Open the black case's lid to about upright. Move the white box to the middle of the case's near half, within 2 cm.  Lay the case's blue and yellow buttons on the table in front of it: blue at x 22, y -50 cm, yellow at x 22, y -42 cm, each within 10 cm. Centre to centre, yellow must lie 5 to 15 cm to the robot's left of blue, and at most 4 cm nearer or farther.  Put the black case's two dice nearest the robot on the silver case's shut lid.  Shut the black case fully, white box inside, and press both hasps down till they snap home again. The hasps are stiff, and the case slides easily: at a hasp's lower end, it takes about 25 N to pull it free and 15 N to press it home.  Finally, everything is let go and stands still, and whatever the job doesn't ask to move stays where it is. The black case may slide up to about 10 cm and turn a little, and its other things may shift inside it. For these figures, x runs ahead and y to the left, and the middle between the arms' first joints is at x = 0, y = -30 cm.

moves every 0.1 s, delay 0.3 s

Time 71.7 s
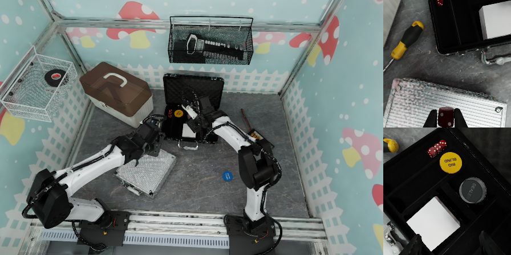C558 R508710392467580549572487569059 L465705355513583554596504471015

R486518515496493499500 L504490485508505493500
R487521514495494498500 L506498493509503493500
R487521515495495498500 L507502499509502493500
R489525513495496498500 L508497505511501492500
R490527510494497498500 L511489512513500490500
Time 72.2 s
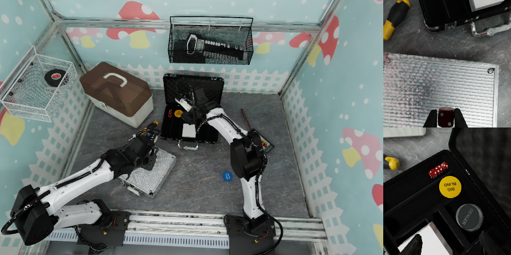C558 R500708403462579548564485575059 L462712340518586548592502461015

R490527509494498499500 L512486515513500490500
R493524505494498499500 L510484513512500491500
R495524502494499499500 L507487510509500493500
R495522501495499499500 L505489508508499494500
R494522502495499499500 L504490506507499495500
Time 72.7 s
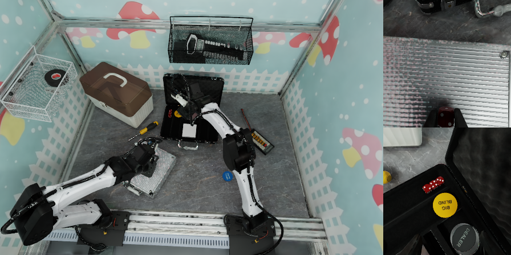C558 R496711410461579548562484577059 L462719339519585548592502460015

R494523502495499499500 L503492505506499496500
R495524502495499499500 L502494503505499497500
R495525501495499499500 L501496502504499497500
R495524502495499499500 L500497502504499498500
R496522500495499499500 L499497501503500498500
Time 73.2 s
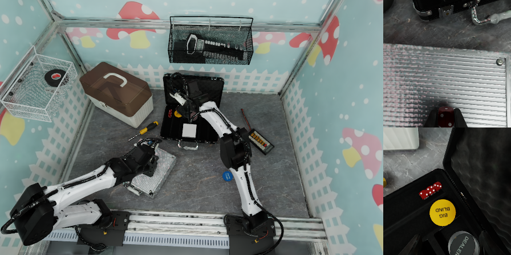C558 R495712413461579547562484577059 L464719340522583551592500460015

R498520498495499499500 L499497500503500498500
R499520495494499499500 L498497499
R499519495495499499500 L498497498
R499519496495499499500 L497497499
R499520495495499499500 L497497498
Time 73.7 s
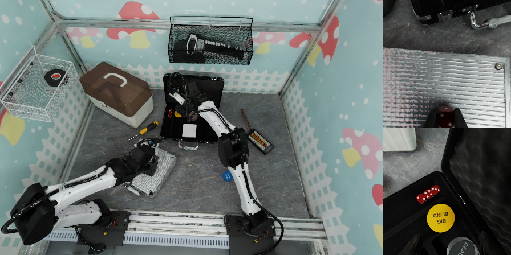C558 R494714415461579547562484577059 L464719341524581553592500460015

R500518496495499499500 L497497498
R500512497497500499500 L497497498
R500505498 L497497498
L497497498
R500498501 L497497498
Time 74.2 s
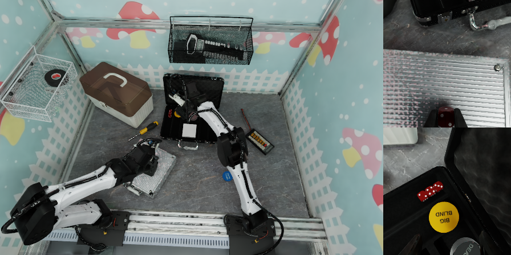C558 R493719414462582543561487578059 L465719342524581553592500460015

R500497501 L497497498
R500497501 L497497498
R500497501 L497497498
R500498501 L497497498
R500498501 L497497498
R500498501 L497497498
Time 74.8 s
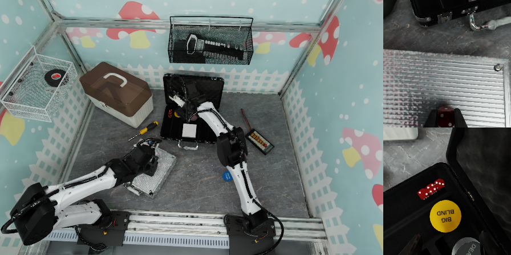C558 R494719414462582543561487578059 L465719342524581554592500460015

R500498501 L497497498
R500498501 L497497498
R496510502 L497497498501499500514
R493521504 L497497498501499500511
R493521504 L499494500502499499505
R492529503 L500482504506499496500
R492533501 L500475504508499494500
R491531501 L502469506509499493500
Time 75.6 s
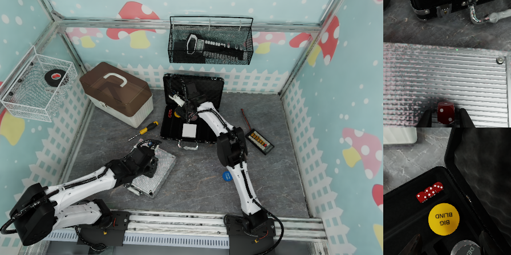C558 R493719416461580545561486578059 L464720340523582552591500459026

R492522501 L506470510509499493500
R492515501 L508471512510499492500
R493509502 L509470513510499492500
R493507503 L510467513511499491500
R492508503 L510467513511499491500
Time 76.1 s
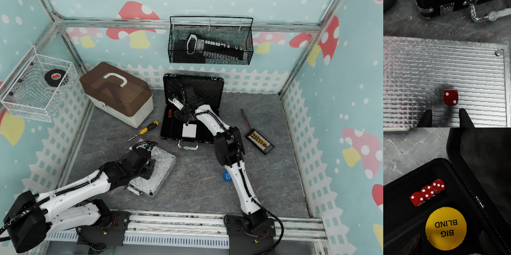C558 R492728416462582543561488578059 L461718337524582552591499459026

R492510503 L510467514511499491500
R493511502 L510467514511499491500
R493511501 L510467514511499491500
R494509500 L511469514510499492500
R494507500 L510471514509499492500
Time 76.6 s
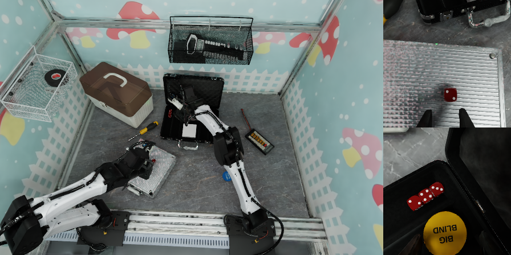C558 R491729417461581544561487578059 L461714337527579555591498459026

R494506500 L510473514509499493500
R494506500 L511473514509499493500
R494506500 L512472514509499492500
R496506499 L511472515509499492500
R498505499 L510473514509499493500
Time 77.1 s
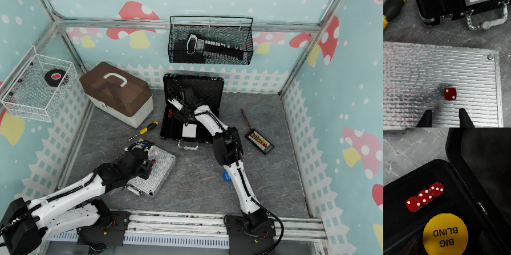C558 R491730417461581544561487578059 L461714337527579555591497459026

L509478512508499494500
L505487508505499496500
L502496504
hold
hold
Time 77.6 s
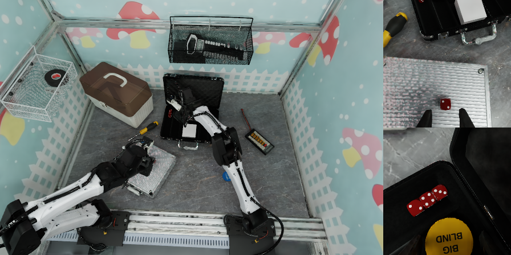C558 R489731417462581544561487578059 L464707340532573561591494459026

hold
hold
L499502499
L499502499
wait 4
R500501500500499500495
R500501500500499500495
R500500500500499500492
R500500499499499500492
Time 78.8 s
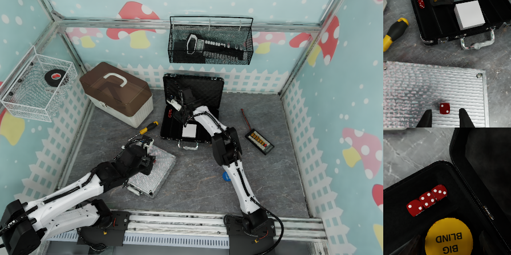C558 R489731417462581544561487578058 L464707341532571562591494460026

R500500499499499500492
R501500498499499500492
R501500497499500500495
R502500497499500500495
R502500497499500500506
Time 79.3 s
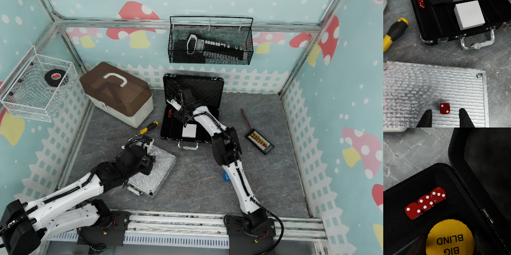C558 R489731418461581545561486578047 L464707341532571562591494460026

R502500497
R501485498501500501500
R501470497502500502500
R501456498504500502500
R501453498505500503500
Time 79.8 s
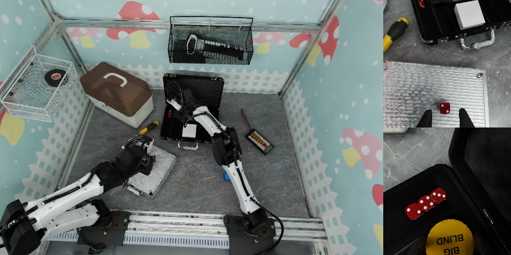C558 R489731418461581545561486578047 L464707341532572562591494460026

R500440500508500504500
R499430501510500506500
R499424502511500506500
R499435501510500505500
R502440493509500505500
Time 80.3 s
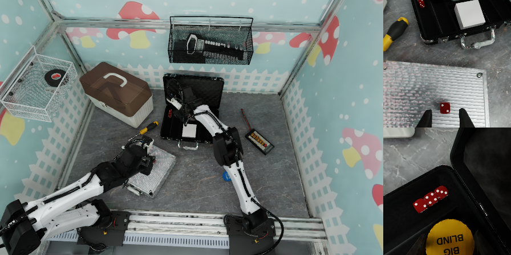C558 R490725416460580545561487578047 L464707341532572562591494460026

R504441485508500505500
R505439481509500505500
R505437477510501506500
R506441473510502507500
R505453477509502506500
